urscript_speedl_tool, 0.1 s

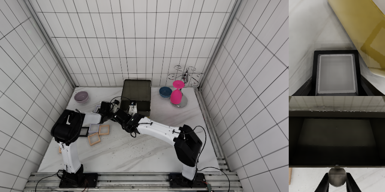R -62 725 445, 5 68 73, 100 -2 -5, 29. L -214 889 570, 30 76 58, 88 0 -47, 69. Camera 902, 0 76 65, 100 0 0

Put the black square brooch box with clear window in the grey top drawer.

speedl(in_tool([-0.094, 0.001, -0.090, 0.03, -0.09, 0.02]), a=5) # right
rq_move(217) # right
speedl(in_tool([0.000, 0.000, 0.000, 0.00, 0.00, 0.00]), a=5) # left
rq_move(93) # left
